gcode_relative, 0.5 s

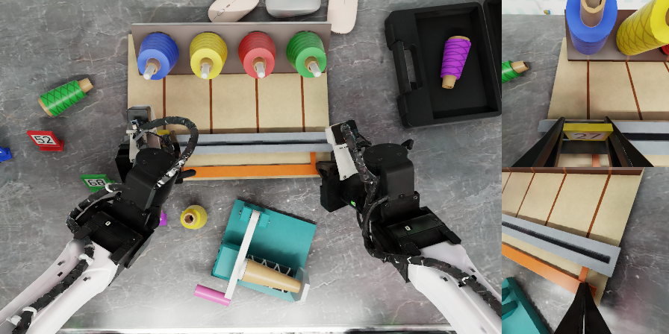R 345 -163 33, 45 39 -80, 36 -90 -23, 0. L 396 144 47, 75 4 -66, 4 -100 -1, 52. Camera 278 -4 719, 10 -3 -99, 0 -100 3

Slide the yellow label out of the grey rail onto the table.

T2 G91 G1 X-1.2 Y47.9 Z0.1 A0.2 B0.0 C0.7 S51.4
